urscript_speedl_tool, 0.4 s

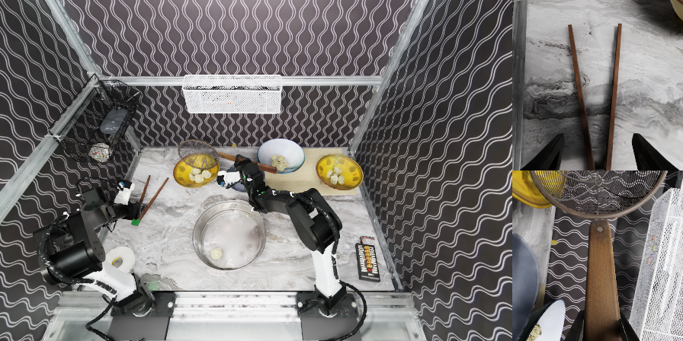R -67 701 622, -34 14 93, -17 -98 8, 27. L -501 826 479, 11 73 67, 99 0 -16, 68. Camera 892, 0 78 63, 100 0 0

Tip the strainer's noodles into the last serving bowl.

speedl(in_tool([-0.051, -0.017, -0.082, 0.36, -0.22, 0.56]), a=5) # right
rq_move(255) # right
speedl(in_tool([0.000, 0.000, 0.000, 0.00, 0.00, 0.00]), a=5) # left
rq_move(69) # left
